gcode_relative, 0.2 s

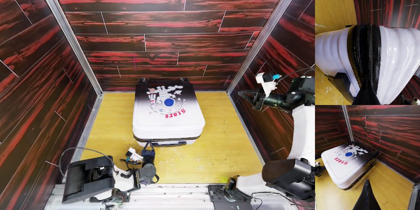R 349 -325 389, 66 68 -32, 72 -70 -1, 0. L 221 107 135, 100 -3 -8, 7 -8 99, 0. Camera -46 58 797, 63 0 -78, 0 -100 -1

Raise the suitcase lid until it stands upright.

T1 G91 G1 X0.0 Y0.0 Z0.0 A0.0 B0.0 C0.0 S0.2
T2 G91 G1 X2.5 Y-0.3 Z8.1 A0.0 B-0.3 C-0.5 S0.0
